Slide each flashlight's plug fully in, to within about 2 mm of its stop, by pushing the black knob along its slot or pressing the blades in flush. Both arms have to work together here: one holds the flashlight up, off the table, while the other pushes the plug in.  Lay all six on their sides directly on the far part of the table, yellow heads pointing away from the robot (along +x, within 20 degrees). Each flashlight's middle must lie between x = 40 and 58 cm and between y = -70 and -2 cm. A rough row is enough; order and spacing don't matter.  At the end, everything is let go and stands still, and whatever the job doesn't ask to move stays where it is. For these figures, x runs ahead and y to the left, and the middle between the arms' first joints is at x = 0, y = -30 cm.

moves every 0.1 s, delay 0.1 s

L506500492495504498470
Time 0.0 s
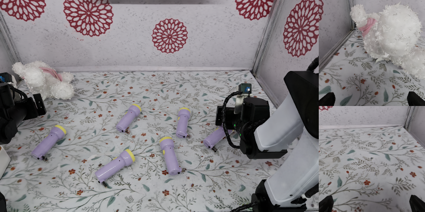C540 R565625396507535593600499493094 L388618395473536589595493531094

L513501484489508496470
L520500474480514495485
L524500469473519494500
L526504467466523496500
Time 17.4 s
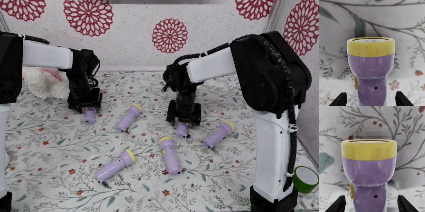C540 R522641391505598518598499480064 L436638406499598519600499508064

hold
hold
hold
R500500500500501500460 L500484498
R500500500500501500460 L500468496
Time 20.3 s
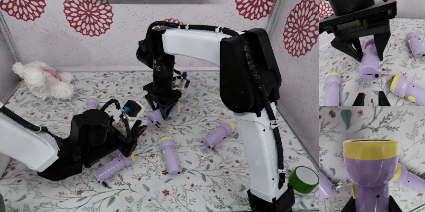C540 R501620381497600495570498428036 L489615364563527573571521432021

hold
hold
hold
L499503500
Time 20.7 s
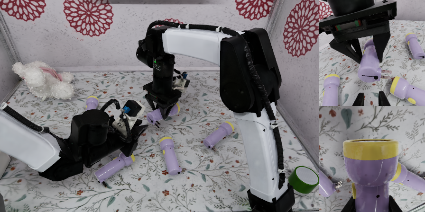C540 R501619381497600495570498428036 L489614365563525573570520432021

L499503500
L499503500
L499502500
hold
hold
hold
hold
L499502499
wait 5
R494500495500498500490 L502502496502500503500
R487500490500495500490 L506503493503500504500
R488500491500496500490 L505503494503500504500
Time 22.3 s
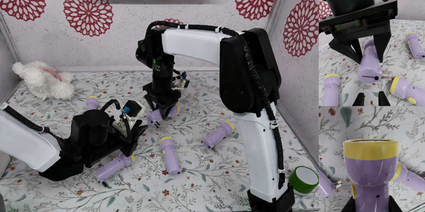C540 R500620380497600494570498429036 L489615365563526573570521432021

R493499495 L504502496503500503500
hold
R501499502 L501498500
R501499502 L502498499
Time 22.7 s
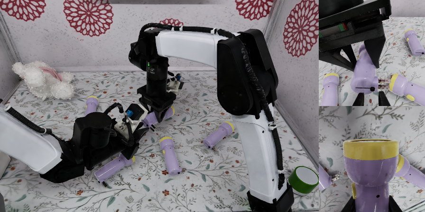C540 R497620378498600494573498432036 L490616364563527573569524432021

R501499502 L502498499
R501499502 L502498499
R501499502 L502497500
R501499502 L501496500
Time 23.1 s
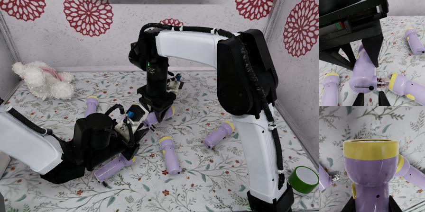C540 R497620378498600494573498432036 L490616363562527574569525432021

L501497500
L501497500
L501498500
hold
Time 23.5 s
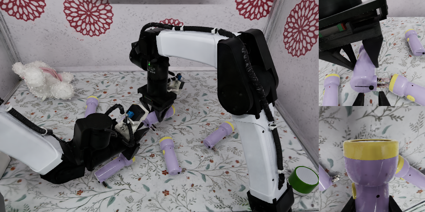C540 R497619378497600494573498432036 L490616363562526574570525433021

hold
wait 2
R492501493500497500490
R484501486500494500490
R484501486500494500490
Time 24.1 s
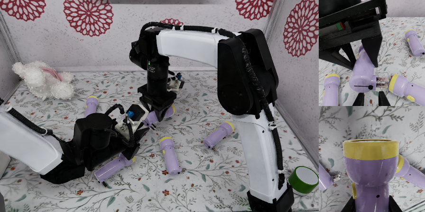C540 R497619378497600494573498432036 L490616363562526574570525433021

R485501487500494500490
R490501490499496500490
R489501490499496501490
R489501489498496501490 L500498501500500499486
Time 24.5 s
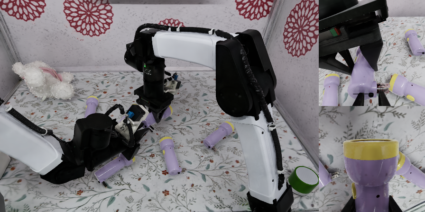C540 R496619377500600496575498434036 L490616363562526574569525433021

R488502488498496502490 L500498501500500500486
R493502491498498502490 L496497505500499500494
R498503493498500503490 L491495511
R504503495498501503490 L487494514501498500500
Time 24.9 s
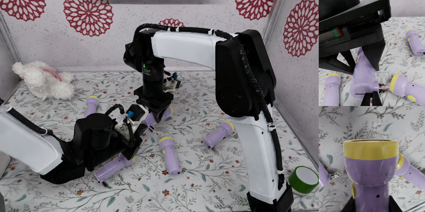C540 R496619377501600497576498435036 L490616364562526574570526433005

R509504496497503503490 L484492518501497500500
R510501492497501502490 L481487520502495498500
R511500488 L478484523503493497500
R511499487 L478483523503493498500
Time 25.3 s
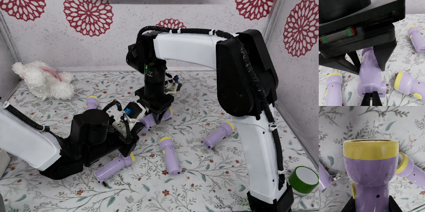C540 R496621377497600496574500432036 L487616366562528573568526432005

R511500486 L477485522503493498500
R512501485497498497490 L479486520503492498500
R514502483495498496490 L481487519503491498500
R516503482494498494490 L482488517503490498500
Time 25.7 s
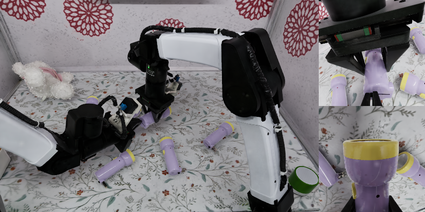C540 R494620378492600500573505432036 L486615368564528572567526431005

R516503481494498494490 L483488517503490498500
R516503481494497494490 L483488517503490498500
R516503481494497494490 L483488517503490498500
R516502481494497494490 L483488516504490498500
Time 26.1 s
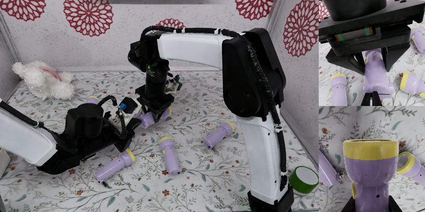C540 R494620378492600500573506432036 L486615368564528571567525430005

R516503482493497493490 L483489516503490498500
R516503481493497493490 L483489516503490498500
R516503481493498493490 L484489516503490498500
R508502491496499496490 L483491503502495499540
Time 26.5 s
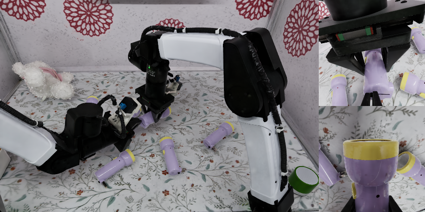C540 R494620378491600501573507432036 L485615368564528571567525430005

R500501500500500500490 L483493490500500500540
R499500502 L472497491499500503540
R495500506503500502490 L467508492496501507520
R508501514503496501490 L471523508489497518511
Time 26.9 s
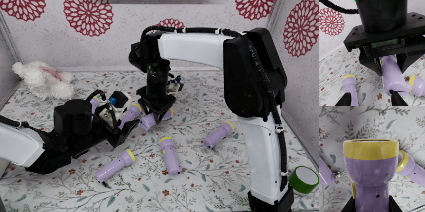C540 R496620377493600498573504431036 L479608369561523576571526435058

R520501522504492500490 L482533517483495528500
R540502536506483497490 L493535520476494532500
R555503545507475495490 L495534521472492532500
R563505549509467492490 L489544517465489531500
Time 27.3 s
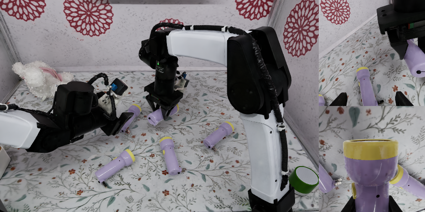C540 R504620383494600499577504436036 L475607378550540577571531437064

R565506550511461491490 L483551511461487530500
R563508551512457491490 L480551506457485526500
R561511553513456491490 L479548502456483521500
R554526550513458492490 L480545499456481516500
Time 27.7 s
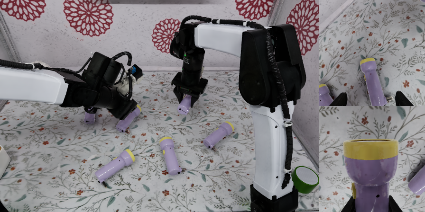C540 R526620397499600505593503462036 L475612389529570566573528438064

R547542547513461493490 L481544496455480513500
R527552536510468495490 L483544492456481508500
R512552531510476497490 L485543489457481505500
R498541527510483499490 L487543481464485503500
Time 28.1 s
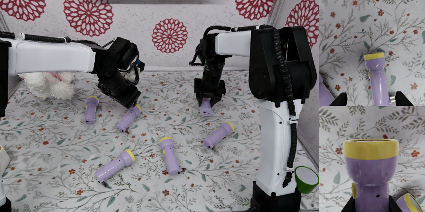C540 R543631405502600509600499492036 L473619399513589543583514447064

R494532524510489500490 L491541477471489502500
R494523522509494501490 L494532473478494502500
R495520519508496501490 L497521477484497502500
R495515516507498501490 L498513482489498501500
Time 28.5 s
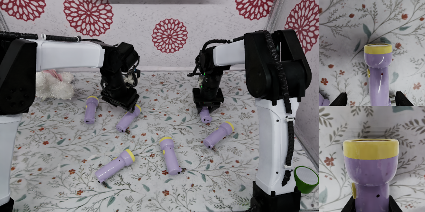C540 R543640407501599513600499502036 L470628398509596525589504454064

R496512514506498501490 L499510485491499501500
R496510511504498501490 L498511485491499501500
R497510509503498501490 L498511485491500502500
R497510508503499501490 L498510487493500502500
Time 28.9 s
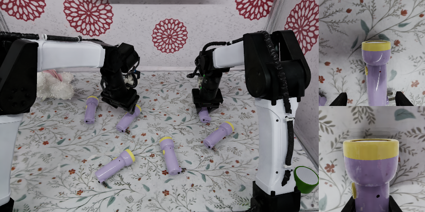C540 R542641409501599516600499502036 L471628396509597522589502455064

R496510508503499501490 L499509491495500501500
R497509507 L499505494497500501500
R498508504 L500503497
R498508502 L500502498
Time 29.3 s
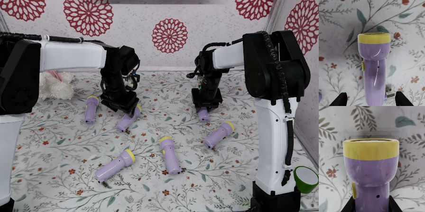C540 R542641411500598518600499503036 L470630394508598517590500456064

R498507502
R498508502
R498508502
R498507502
R499500501500500500529 L502507501501498500500
R500492500500500500529 L503514502501497500500
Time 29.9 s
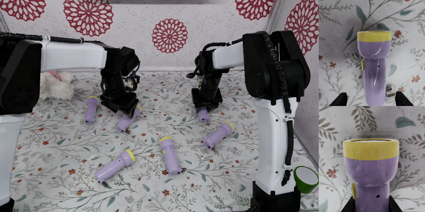C540 R542641411500598519600499503037 L470630394508598516590500456064

R500492500500500500526 L505522503501497500500
R500490500 L505529502
R500490501 L505528501
R500490501 L505523501
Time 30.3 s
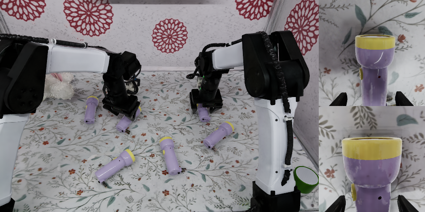C540 R542642410500598517600499503064 L471636395508598516591500458064

R499490502 L504513501
R499490503 L503507501
R499490504 L502504499
R499492503 L501504498
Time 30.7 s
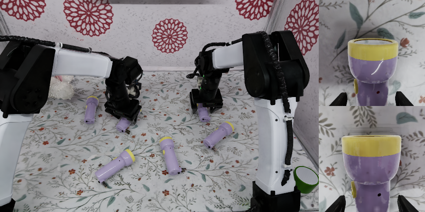C540 R542642410500599517600499503064 L472639395508598517591499459064

R500493502 L500504498
R500494501 L500505497
R500495501 L499504498
R500496501 L499502499
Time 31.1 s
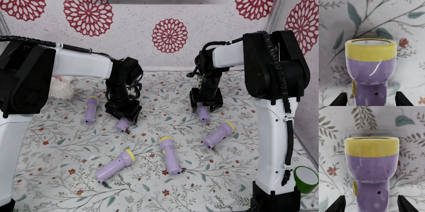C540 R542640410500598518600499503064 L472640395508598517591499458064

hold
hold
hold
hold
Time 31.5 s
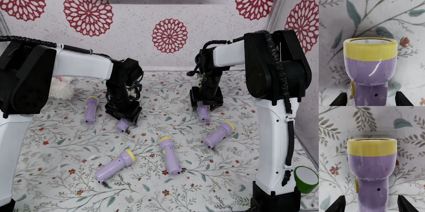C540 R542640411500598518600499503064 L472640395508598517591500458064

hold
R500490499 L500500500499500500460
R500479498 L500500500499500500460
R496461493503499501500 L500500500499500500460
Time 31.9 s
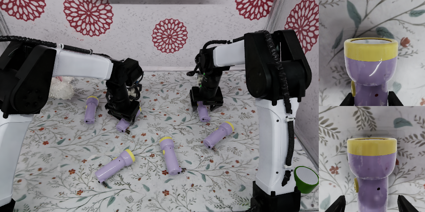C540 R542639410500598518600499503064 L472640395508598517591500458041

R492446489507497502500 L500500500500500500465
R481447479513494504500 L500500500500500500465
R469456470517491505500 L500500500499500500465
R460479463518488506500 L500485498
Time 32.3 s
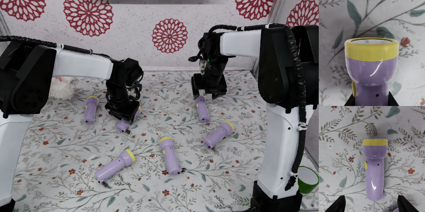C540 R540622407497596529600501506064 L472640395508598517591500458036

R456493467520487507500 L499470497
R456499475523487509500 L499461496498489499490
R456498481525488511500 L500456496497478498490
R456493486528488513460 L500458494495467496490
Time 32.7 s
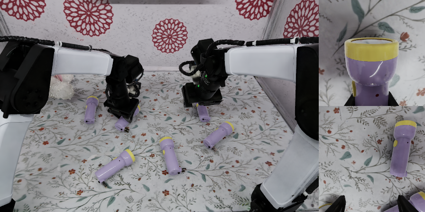C540 R528618391486589544597504522064 L471636394505599514593500463036

R455489488529487514460 L498462492494462496490
R455487487529487515474 L496470489493459496490
R454485486528487516494 L495475486491458495490
R454484485528487516500 L496478485491457494490
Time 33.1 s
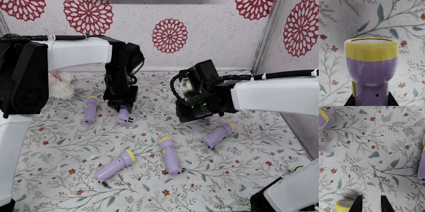C540 R516618381468574559592508539022 L471627393504599511600496497036

R455482484528488516500 L496478486492457493490
R452481483528488516500 L496478486494456492490
R449479482528488517500 L496476485495456491490
R448481494527489517500 L496473484497458490490
